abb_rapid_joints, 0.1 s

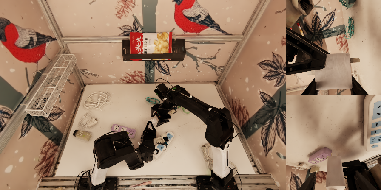R joints 35 117 105 -69 -24 100, 308 -5 141, -14 41 -90, -90 -44 -6, 63. L joints -65 112 28 80 -60 100, 282 35 129, 100 -8 -4, -2 23 -97, 49. Camera -119 68 882, 64 0 -77, -1 -100 -1
T_ROB_R: MoveAbsJ [35.2,117.4,104.6,-68.7,-23.9,100.0], vmax, fine, tool0;
T_ROB_R: g_MoveTo 63.4;
T_ROB_L: MoveAbsJ [-65.1,111.5,28.5,80.2,-60.0,100.5], vmax, fine, tool0;
T_ROB_L: g_MoveTo 49.2;

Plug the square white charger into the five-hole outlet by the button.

T_ROB_R: MoveAbsJ [35.3,117.5,104.7,-68.6,-24.4,100.0], vmax, fine, tool0;
T_ROB_R: g_MoveTo 62.2;
T_ROB_L: g_MoveTo 5.8;
